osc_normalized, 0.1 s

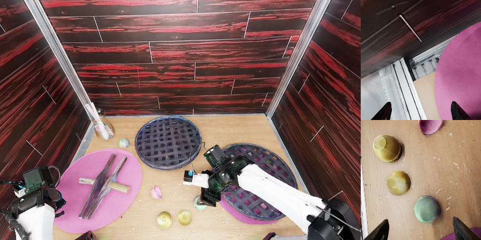R 193 -82 111, -3 50 -87, 99 -13 -11, 76. L 98 481 160, 0 65 -76, 87 -37 -31, 70. Camera -75 -27 796, 70 3 -71, 2 -100 -3

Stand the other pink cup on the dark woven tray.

[0.047, 0.150, -0.073, 0.135, 0.004, 0.109, -0.61, 0.000, 0.000, 0.000, 0.000, 0.000, 0.000, -0.49]
